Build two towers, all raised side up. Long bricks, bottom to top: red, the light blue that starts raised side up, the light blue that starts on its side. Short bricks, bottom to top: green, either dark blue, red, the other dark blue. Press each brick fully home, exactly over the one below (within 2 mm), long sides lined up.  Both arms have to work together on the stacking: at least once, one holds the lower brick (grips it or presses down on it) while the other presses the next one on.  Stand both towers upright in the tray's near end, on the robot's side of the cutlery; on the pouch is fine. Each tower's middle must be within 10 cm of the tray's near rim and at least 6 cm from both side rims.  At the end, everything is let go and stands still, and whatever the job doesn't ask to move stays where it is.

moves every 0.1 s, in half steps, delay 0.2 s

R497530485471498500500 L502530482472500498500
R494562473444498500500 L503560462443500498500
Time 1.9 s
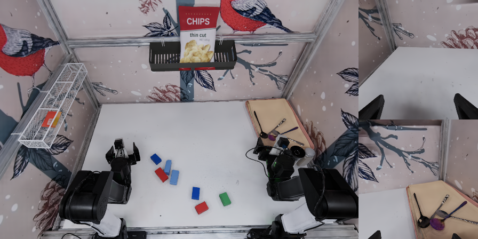C551 R598692374519511598597510480090 L429696372479516596598506521090

R470544431425490500500 L527538419421506494500
R448526395413482501500 L552518384406512490500
R422504362409474502500 L585492355400520489500
R408498338403468501500 L603480328393526489500
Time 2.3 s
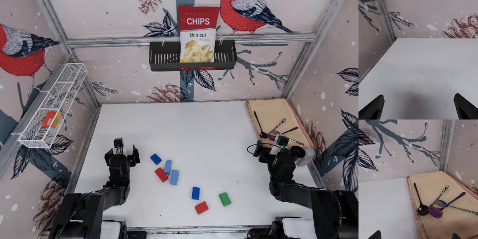C551 R596692370517527595598507480090 L430694368480531593598508519090

R395490322400464499500 L621464313388532492500
R390476308400462496500 L632442303388536496500
R391472306401460490500 L628440308392536501500
R400476309404462484500 L617448318398534507500
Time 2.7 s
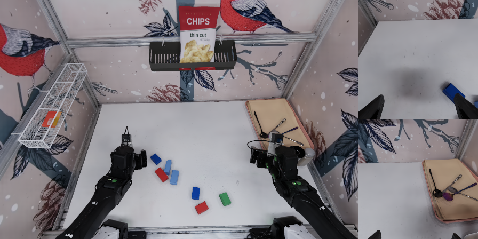C551 R582684357501551586600504496090 L445686358495557582600505503090

R419490332414468477500 L591470346411528512500
R439508362425474472500 L560494379428518515500
R463518397441482470500 L523518421451506517500
R468504422457484476500 L514508449469504512500
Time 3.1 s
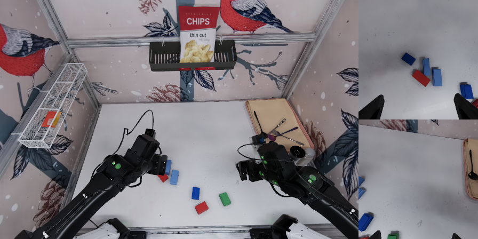C551 R557673334480578560597505525090 L470672339514582556597499477090

R478492450475488485500 L507494471485502506500
R481484469487490492500 L500492486492500503500
R495490482492496496500 L495496489
R499494488 L494498492
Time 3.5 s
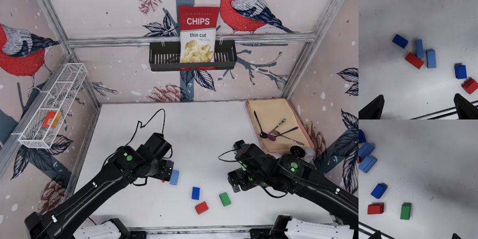C551 R550675324485590540593500536090 L473674332511590541596501474090

R504494492 L495496493
R504494492 L495496493
R503494493 L497496495
R503494493 L499498496
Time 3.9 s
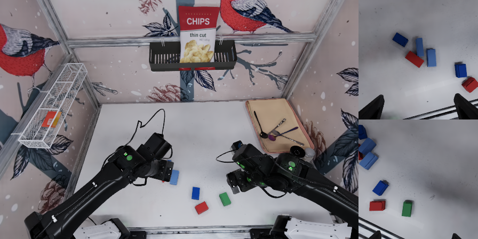C551 R549675323486591538593499537090 L473674332510591540597501474090

R501494494
R502496496
hold
hold
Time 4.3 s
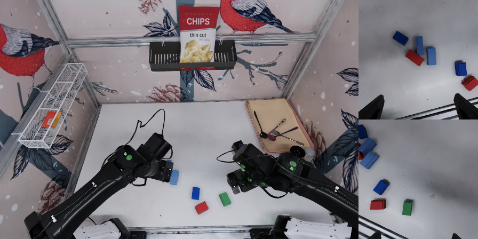C551 R549674322486592537593500537090 L473674331510591540597501474090

hold
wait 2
R477494506501486502500 L494494495498520501500
R455486512499474503500 L487490487497540502500
R414504527498456501500 L459506482497566502500
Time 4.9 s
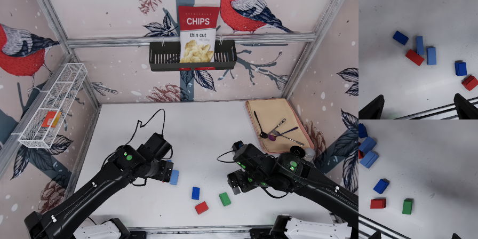C551 R549674322486592537593500537090 L473674331510591539596501473090

R383524539498440501500 L432524479500584500500
R365554544495430496500 L400554474502590503500
R354566545494422495500 L390574474503596505500
R352570546494420495500 L394576480503586505500
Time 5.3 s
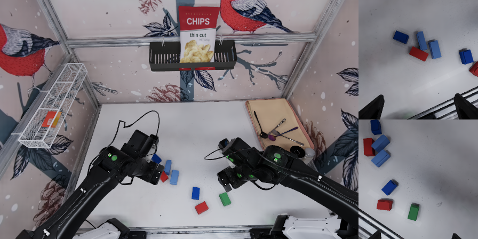C551 R538676326482594530585499553090 L463675330517592535589501454090

R354572545493420493500 L401574483501578504500
R361574542493422490500 L420564482499564503500
R366576538492424488500 L440556483497552499500
R382572533493432490500 L463542484497534495500
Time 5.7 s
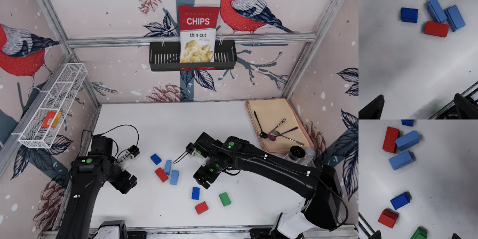C551 R517690333482597515561499579090 L441686328521594527574503433090

R396568528493438490500 L475532485495518493500
R417558521494452492500 L495520489499512491500
R429552517495460493500 L506514491499508491500
R459546504495474493500 L512510492499506491500
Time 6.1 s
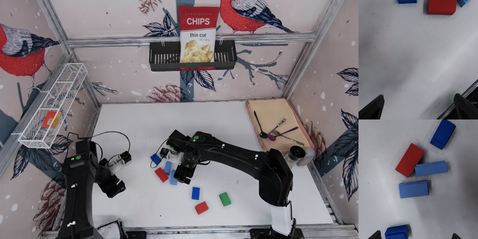C551 R496702341483598507534499594090 L432692327522595521566502425090

R477542499495484493500 L513510491499504491500
R494530492494490495500 L512510492499504491500
R497518492495494496500 L512508492499502491500
R500512493496494498500 L510506493500502493500
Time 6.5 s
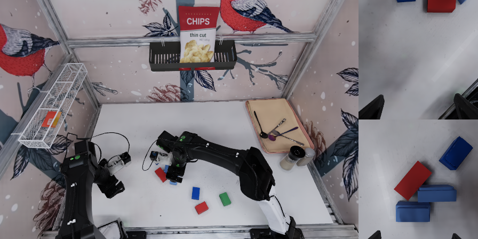C551 R489708343484599505524499597090 L431692327523595521564502423090

R502512492496494498500 L508504497
R502514492496494498500 L503502498
R502514492496496498500
R502512492496496498500
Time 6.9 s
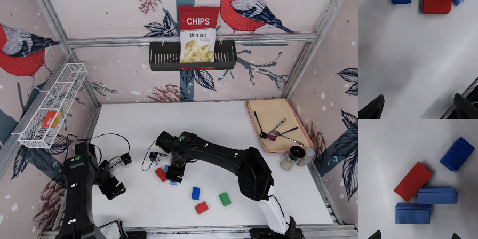C551 R489708344484599505523499597090 L433693326526594520563499422090

R502512492
R503512493
R504508495
R503506498
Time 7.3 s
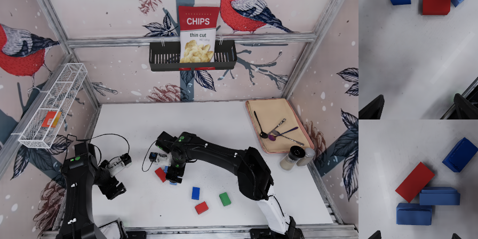C551 R488709343484599504521500598090 L433693326527594521563499422090

R503504498
R503504498
hold
hold
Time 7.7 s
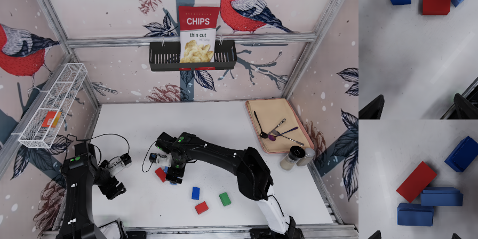C551 R488709343485599503521500598090 L433693326527594521563499422090

hold
hold
R491516504502502503500
R483534507505502507500
R485550506503502505500
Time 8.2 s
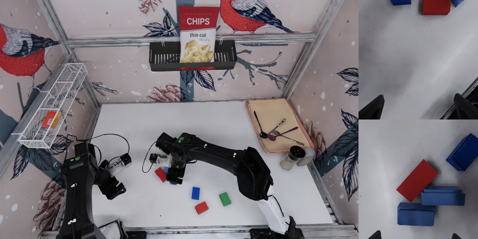C551 R489710342486599503521500598090 L433693326527594521563499422090

R485556506
R489546505501502502500
R495534503500502500500
R493516505
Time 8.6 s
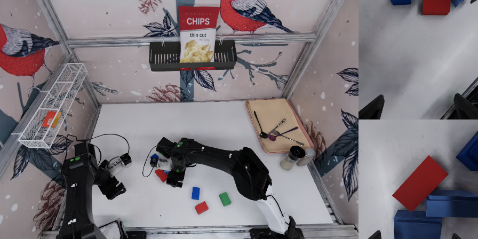C551 R489718341486599502520501598090 L433693326527594521563499422090

R495506503
R495500503501502502494
R497500502501502502494
R497500502501502502491
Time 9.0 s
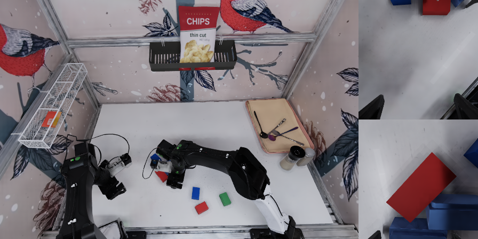C551 R489721341487599502520501598089 L433693326527594521563499422090

R497498502501502502494
R497498502501502502488
R498498501500502500491
R498498501500502500460
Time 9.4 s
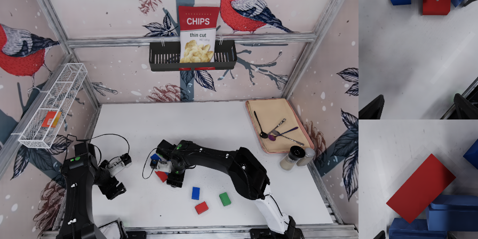C551 R488721342486599502520501598077 L433693326527594521563499422090

R501498502500502500460
R501498502500500500460
R501498502500500500460
R501498502500500500460
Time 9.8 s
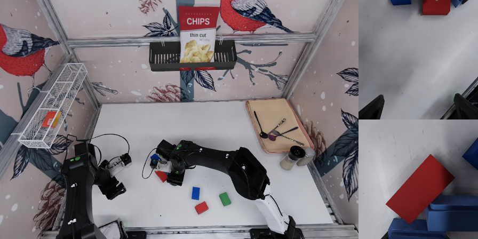C551 R488721342486599502521501598063 L433693326527594521563499422090

R509472496498500497490
R516444491495502493490
R519416499499510498490
R520396508503518505490
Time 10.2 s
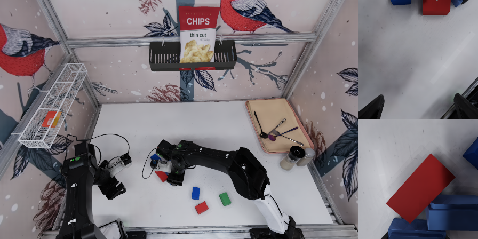C551 R489720341487599502521501598063 L433693326527594521563499422090

R565392514507538510490 L511490512500490500500
R601382520511556516490 L521480527501480502500
R647384523511570516490 L555490555507478500500
R662394527513576515490 L583498582514478500500
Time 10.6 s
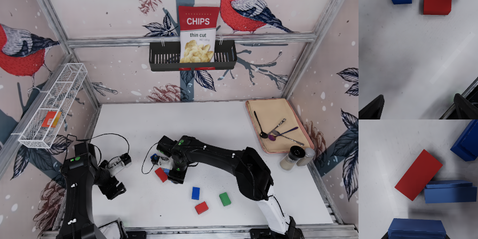C551 R493711340488599501530503595063 L433693326526594520565498424090

R666410522515574511490 L612516596516484499500
R667422517513574508490 L628536594512484497500
R667428514515572507490 L623546583508488497500
R669428513513572505490 L613546576508490497500
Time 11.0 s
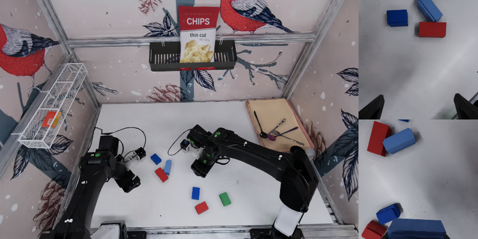C551 R520697342484598509563503578063 L448695334526594522565500424090

R659434510514566503490 L591538566508492497500
R648440507513560501490 L579534555508496497500
R623452506512548499490 L553526539506498498500
R604462504512540499490 L535522527506500498500
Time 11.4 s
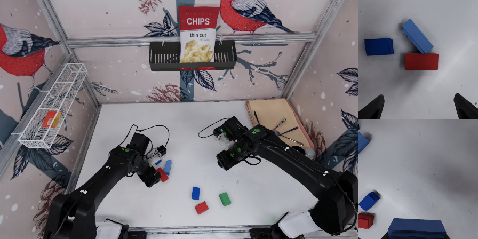C551 R545686345486597521587502550063 L465704340525595519564498423090

R576472501509528499490 L519510521506500498500
R557478502509520499490 L514504517506502498500
R534482501508512497490 L512502511
R522486500508508497490 L511502509
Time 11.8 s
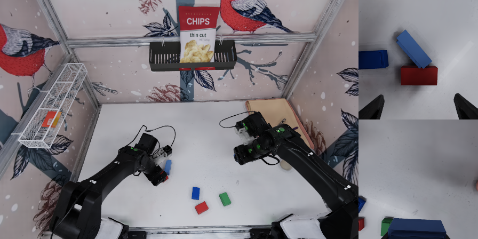C551 R560681347489596527595502531063 L469708343525595519564498423090

R515488497508504497490 L511502509
R513488498508504497490 L511502509
R513488498508504497490 L508502509
R513486498508504497490 L505502507
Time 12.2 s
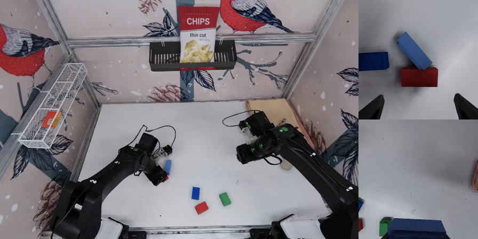C551 R561681347490596527596502528063 L470708343525595519564499423090

R512488499506502498490 L503500505
R508494502
R506500501
hold
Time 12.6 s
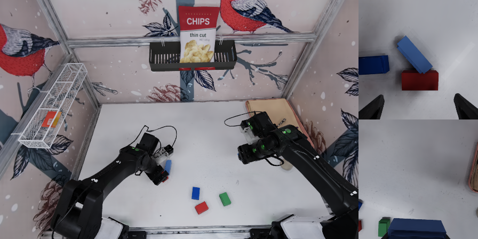C551 R563679347491595530596501527063 L471708344526594520563499422090

hold
hold
R472484526508508519490 L507516510504498499500
R444468553516514538490 L515530521509498496500
R406456589526522567490 L515550519508498497500
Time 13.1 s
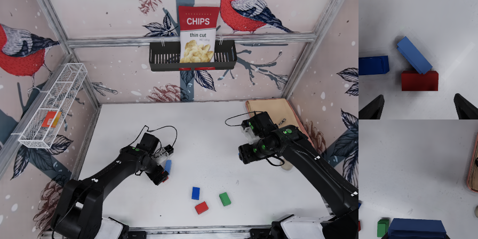C551 R563679347491595531597500526063 L471708344526594521563500423090

R375448618535524590490 L513556515503500498500
R357442625534520606490 L507546507500500500500
R352442616529514613490 L504536502498500501500
R357432596523504618490 L503518501
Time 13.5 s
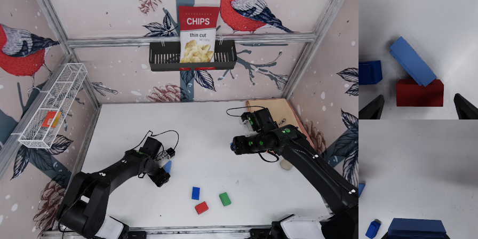C551 R553675357472586543596523517063 L472717345525595521564500423090

R362416578522494621490 L502508499
R374398546519480620490 L500502500502500499493
R383386520518468618490 L499502498502500499493
R399388480516454608490 L499502498500500500490
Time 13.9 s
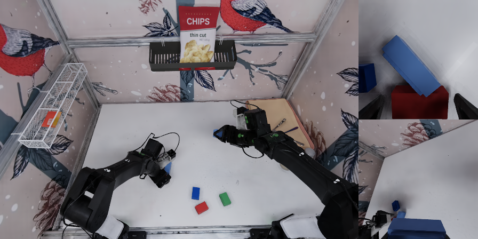C551 R535673369438559551574567512063 L473720345525595520564500423088

R414392450513442600490 L499500498500500500494
R432414423511438583490 L500498500500500500489
R445432406509438566490 L500498500500500500492
R447456413507448546490 L500498500500500500460
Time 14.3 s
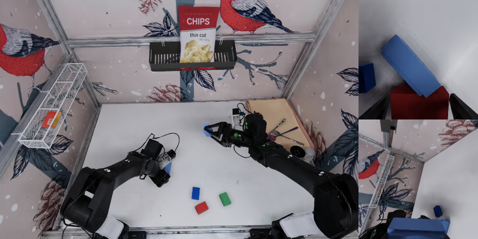C551 R522665367411521541530593519063 L473720345525595520564500423076

R445472426505458533490 L500498500500500500460
R444484451505472518490 L498470489496498501460
R452494470504482509490 L494444480491498501460
R469492483506490505490 L513414505498486487460
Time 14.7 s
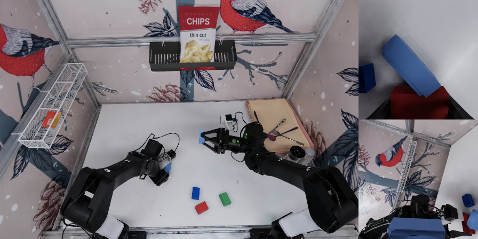C551 R514662357402501522505598520063 L473720345525595520564499423063

R483492492508494504490 L534398535508476473490
R489490498508496504490 L559404564514460447490
R492490498507496503490 L574412580515448427490
R492492498507496503490 L582410584513444409490
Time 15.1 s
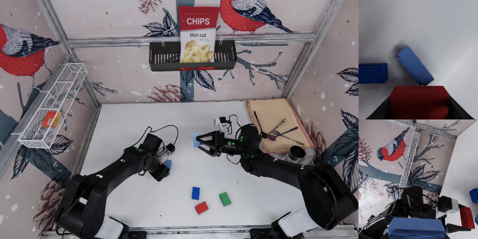C551 R510663354401499517502598520063 L475709348529593524569497428063

R492492498507496503490 L582400587510442398490
R492492498507496503490 L572388577505450390490
R494490499505498504490 L569372569502458387490
R496488501505498504490 L561354550499470382490
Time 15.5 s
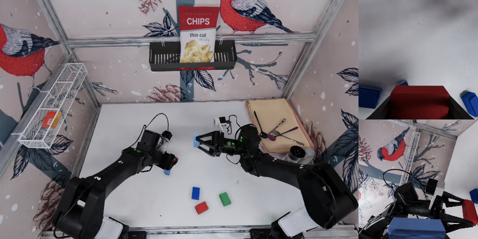C551 R510663354401499516502598520063 L485700357552576539581471449063

R498488501 L555340535498482380490
R498492501 L543332509495496382490
L534326489491508385490
L522336465490520398490
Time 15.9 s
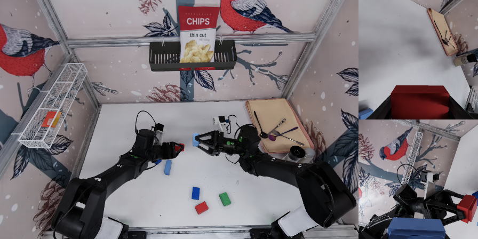C551 R509662354401497516501597523063 L494687364575544549563429467063

L514346447493528408490
L506376442495528429490
L504400442496526445490
L509432457501518466490
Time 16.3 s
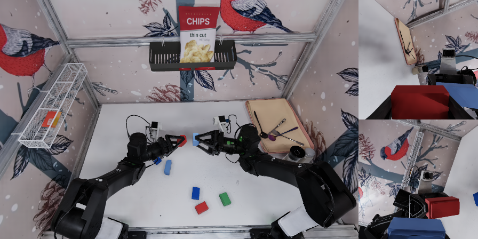C551 R509661354401496516500597523063 L497671360590509543521405476063

L515456473506512481490
L513470484509506492490
L509478489509504496490
L504482495509502496490
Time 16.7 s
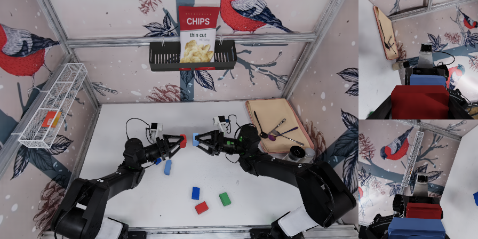C551 R509661354401496515500597523063 L499664355593496536504402480063

L501482497509502496490
L501482497509502496490
L501484497509500496490
L501488497508500497490
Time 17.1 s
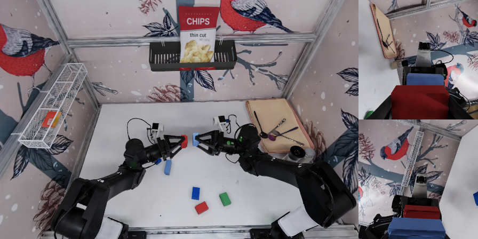C551 R509661354401496515500597523063 L500663355593495535502402480063

L502492499
hold
hold
hold
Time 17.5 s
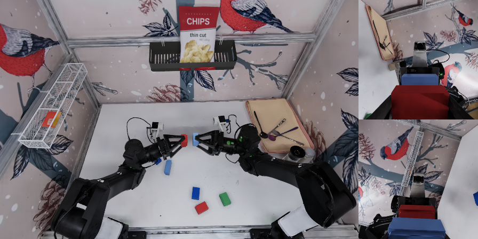C551 R509661354401496515500597523063 L500661354593492535501403476063

hold
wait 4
R483500497502500499490
R468500495504500499490
R469500497
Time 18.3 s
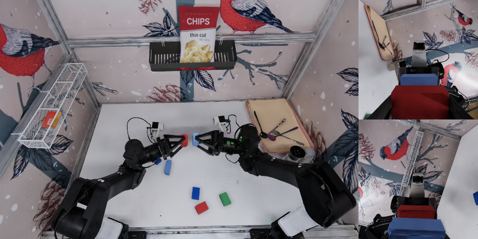C551 R509661354401497515500597522063 L500661354593492535501403476063

R482500502
R494498509506506501490
R497496509506506501490
R496498508506506501490
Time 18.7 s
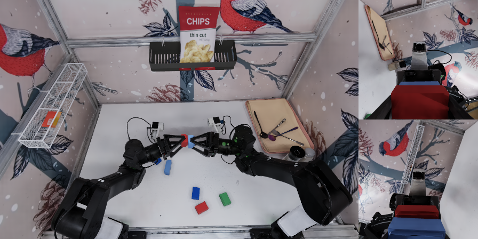C551 R505662352401497512500597522063 L500661354593492535501403476063

R497496507506504501490
R500494507506504501490
R502494506506504501490
R502494506506504501490
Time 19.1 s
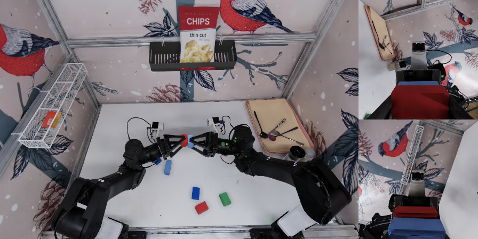C551 R504662352401497512500597522063 L500661354593492535501403476063

R502494506506504501490
R501494504504504502490
R501496504
hold
hold
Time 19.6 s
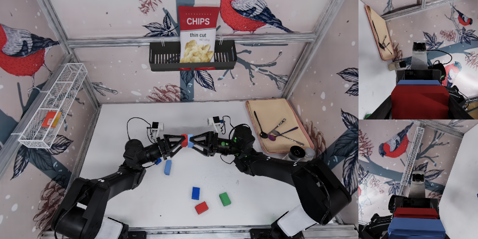C551 R504662353401497514500597524063 L500661354593492535501403476063

hold
hold
hold
hold
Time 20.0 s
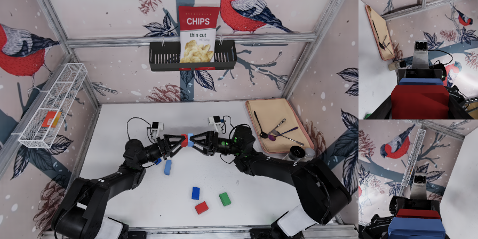C551 R504661353401496515500597525063 L500661354593492535501403476063

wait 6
R496502498
R492500498 L501500497
R489500495 L504500495501504502490
R488498493499498498490 L506500491
R488498493 L506498491
R488498493 L506500491
R488498493 L506498491
R488496493 L506498491
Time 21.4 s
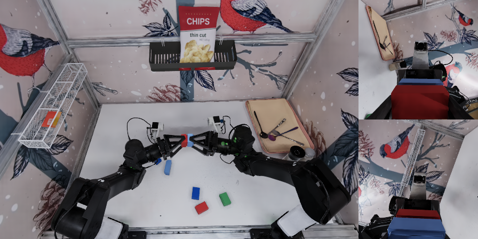C551 R504661353401496515500597525063 L500662354593492535501403476063

R488496493 L506498491
R490496492 L508498490
R490496492 L508496490500506500490
R490496492 L507496488500506500490
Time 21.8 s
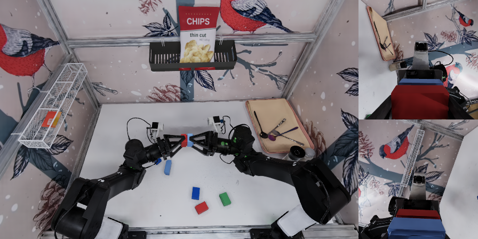C551 R504662354401496515500597524063 L500662355593493536501403476063

R489522491491496494490 L507486488506506498490
R489548491483494490490 L507474488511506498490
R489564488478494486490 L507468488514506495490
R489576488471494483490 L505460487515506494490
R490570485474494484490 L507458485517506493490
R489568484474494484490 L509456482518508495490
R484554477479490488490 L515460473518512495490
R478542471485488489490 L521466466515518494490
